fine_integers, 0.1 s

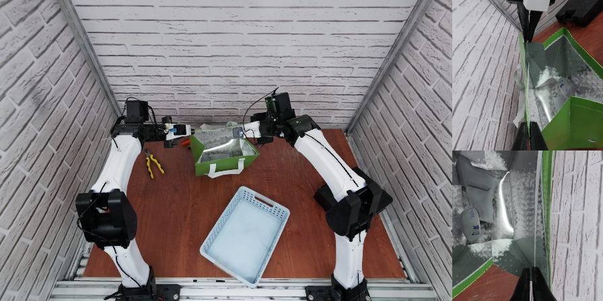R 492 -25 278, 58 50 -64, 68 13 72, 2. L 458 184 295, 39 -85 -35, -75 -7 -65, 2. Camera -103 59 886, 63 0 -78, 1 -100 1
49160,-2467,27815,15170,21924,12066,160,45779,18436,29549,13969,-19836,16500,217

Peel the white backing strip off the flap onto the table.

47312,-2969,27955,15316,22123,11673,0,44509,18144,29555,14039,-19673,16489,0
